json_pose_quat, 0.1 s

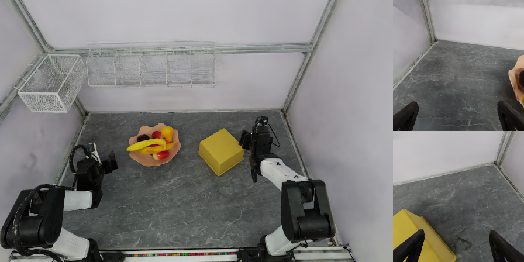R 450 -317 155, 85 -16 -50, -24 -97 -10, 81. L 392 353 111, 93 21 -31, 22 -98 0, 97. Camera -116 -58 892, 63 -1 -77, -2 -100 -1
{"right": {"position": [0.450, -0.317, 0.155], "rotation": [0.017, 0.856, -0.130, 0.500], "gripper": 0.081}, "left": {"position": [0.392, 0.353, 0.111], "rotation": [0.065, -0.804, -0.090, -0.584], "gripper": 0.097}}

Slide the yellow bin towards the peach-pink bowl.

{"right": {"position": [0.472, -0.306, 0.133], "rotation": [-0.004, 0.891, -0.217, 0.399], "gripper": 0.070}}
